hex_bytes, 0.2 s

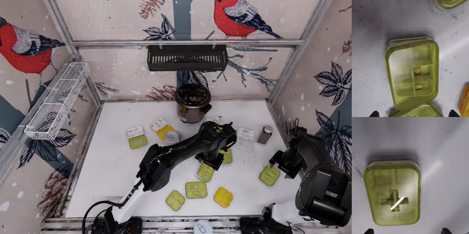R 465 788 344, 3 100 -3, 68 -4 -74, 59. L 142 776 372, 1 100 0, 84 -1 -55, 60. Camera 872, 0 76 65, 100 1 0

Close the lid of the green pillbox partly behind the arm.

8008008008008008005697E980D8167FC7F17FE56A
